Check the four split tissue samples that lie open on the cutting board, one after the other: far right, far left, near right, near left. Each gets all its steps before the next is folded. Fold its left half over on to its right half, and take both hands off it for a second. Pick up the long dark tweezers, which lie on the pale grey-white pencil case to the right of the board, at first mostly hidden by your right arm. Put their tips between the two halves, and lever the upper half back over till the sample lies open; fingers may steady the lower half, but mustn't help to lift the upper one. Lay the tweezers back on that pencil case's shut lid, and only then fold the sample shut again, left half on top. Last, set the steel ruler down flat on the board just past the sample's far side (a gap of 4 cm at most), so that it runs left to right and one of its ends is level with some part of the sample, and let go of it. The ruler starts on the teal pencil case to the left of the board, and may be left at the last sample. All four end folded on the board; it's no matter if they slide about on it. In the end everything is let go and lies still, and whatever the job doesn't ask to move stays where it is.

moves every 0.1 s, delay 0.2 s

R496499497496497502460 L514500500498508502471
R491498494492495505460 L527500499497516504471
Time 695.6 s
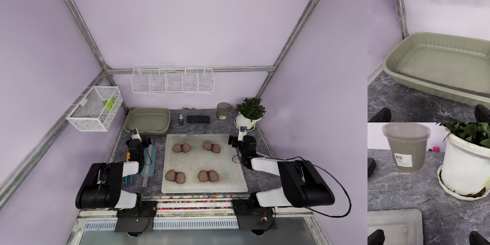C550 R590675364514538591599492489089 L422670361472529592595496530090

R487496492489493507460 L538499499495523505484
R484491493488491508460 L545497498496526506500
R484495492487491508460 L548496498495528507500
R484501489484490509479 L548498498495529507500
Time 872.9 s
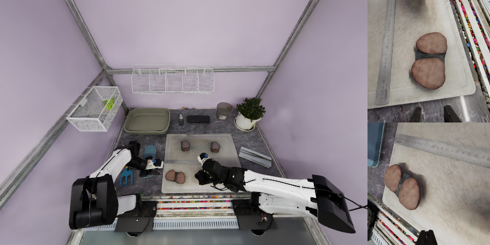C550 R513679298443578526582551526000 L462677304570571492491497400023

R481494507505504506500
R482495506504504505500
R482495506504504505500
R482494506504503505500
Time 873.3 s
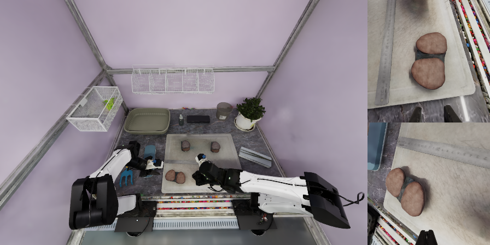C550 R510680299442577528582552526000 L462677304570571492491497400023

R485494506504503505500
R488493506504503504500
R490493506504502504500
R490493505503502504500
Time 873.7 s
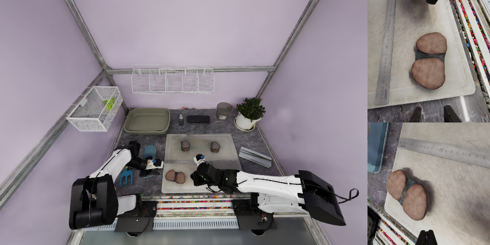C550 R508681299442576530581552525000 L462677304570571492491497400023

R491493505503502504500
R491494505503502504500
R492494504503501503500
R494496503502501502500
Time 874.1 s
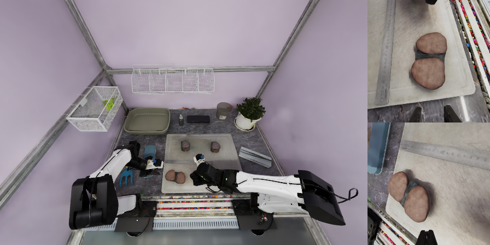C550 R507680299441575531581553525000 L462677304570571492491497400023

R497497502
hold
hold
hold
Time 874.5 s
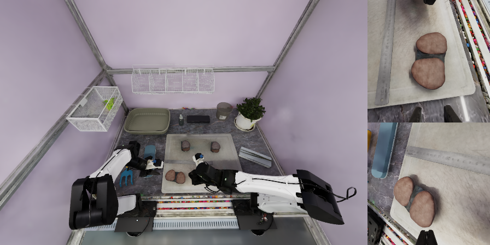C550 R505679300440573533580554525000 L462677304570571492491497400023

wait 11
R487507498 L500515499500499500500
R473513498 L499530497501497500500
R463517498 L499541496500496500500
R468511502 L499535500501497500500
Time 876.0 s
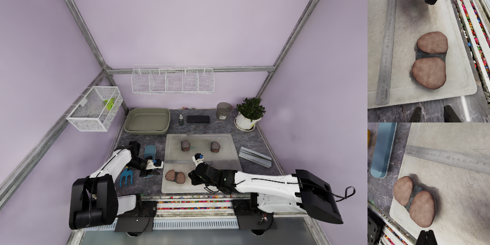C550 R502681299441575532581553526000 L462681303569572492492498400023

R477508505502502504500 L502529506502497500500
R485507507502502505500 L506524509504498500500
R489511506502502504500 L509523506
R493513504501502503500 L509516505
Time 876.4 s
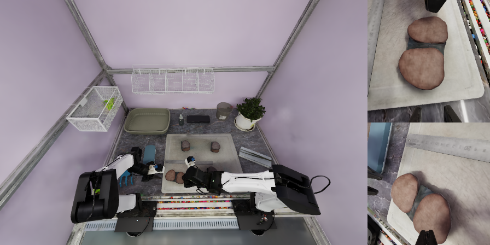C550 R494687299441575531581553526000 L463692302569572494494497400023

R496513503501502502500 L507510505
R499513502 L505505505
R502513502 L505504502
R505514501 L504502501
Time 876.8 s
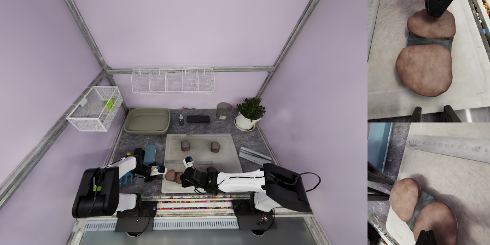C550 R492690300440573532580554526000 L464694303569572496494499400023

R507514501 L503502499
R508515500 L502501499
R509516500 L502501498
R509515500 L502501498
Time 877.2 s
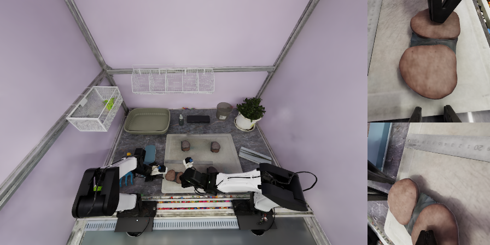C550 R492691300439572532579556526000 L465695303569573496495500400023

R509514500 L502501498
R510514500500501497500 L502501499
R510514500500501497500
R510514500499501497500
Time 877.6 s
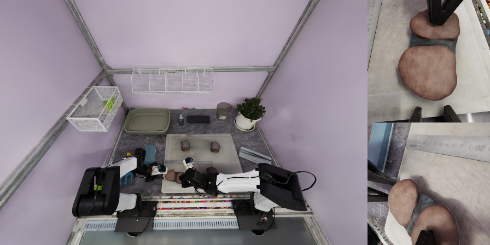C550 R492691300438571533578557526000 L465695303569572496495499400023

R510514500499501496500
R510513500499501496500
R510513499499500495500
R509513499499500495500
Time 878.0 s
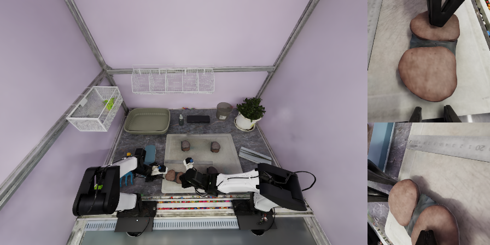C550 R492691300437570533577558527000 L465695303570572496495499400023

R509512498499500495500
R509512498499500495500 L507500498
R509512498499500495500 L514500496
R509512498499500495500 L515499498
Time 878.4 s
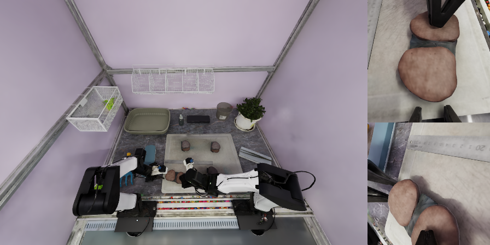C550 R491692300436569533577558527000 L466695302570571494494498400023

R509512498499500495500 L511497502
R509512498499500494500 L507491502
R509512498498500494500 L505485501
R509512498498500494500 L504478501
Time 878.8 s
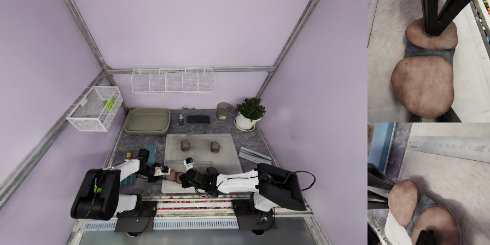C550 R492692300436569534577558527000 L469695302568573495495498400023

R509512498498500495500 L504473500
R508511497498500495500 L507468501
R509512497498500495500 L510466500
R509512497498500495500 L516466500
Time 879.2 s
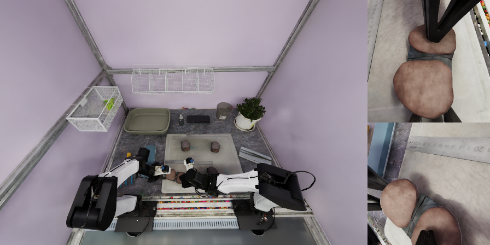C550 R492692300436569534577558527000 L470689302568573496496499400023

R508512497498499495500 L520468499
R508512496498499495500 L525473498
R508512496498499495500 L529477497497499499500
R508511496498499495500 L533484497497498499500
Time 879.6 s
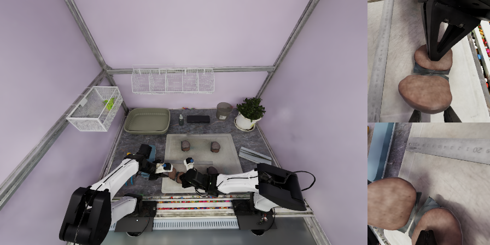C550 R492692300437569535577558527000 L476680302569572496493501400023

R509511496498499495500 L535491499497497500500
R513497494498499495500 L530498501498495501500
R518483493498499495500 L524502506499494502500
R526471492498499495500 L503496513502493502500
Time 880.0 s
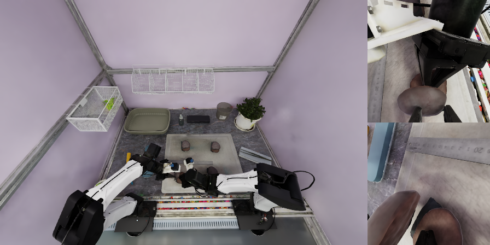C550 R492692300436569535577558527000 L486678298570571489489496401023

R528461493498499497500 L485490516503494502500
R525454495 L472485515504495502500
R524453504502496502540 L467484513506498501500
R527456510503493501540 L467485508507501500500
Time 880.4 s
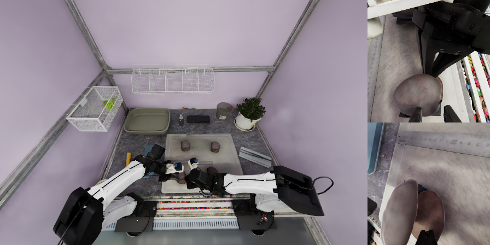C550 R502686297444576532582551525000 L485678300569572491496491400023

R530460513504490500525 L467489504506503500500
R522466509504490501500 L475491501505505499500
R521470507505488501500 L475492501505505499500
R524472508505486501500 L473494502505505499500
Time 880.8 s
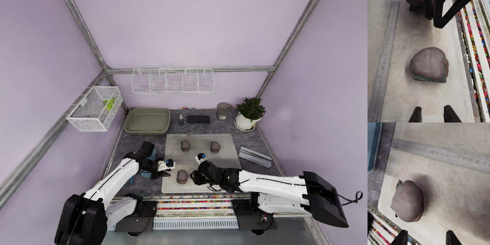C550 R514679301447580530585546527039 L474676302569572495500494400023

R529472513506486501500 L468496503505504499500
R522473510506487503500 L474495502505505499500
R521476508506486502500 L474495501505506500500
R524478508506484502500 L472495500505506500500
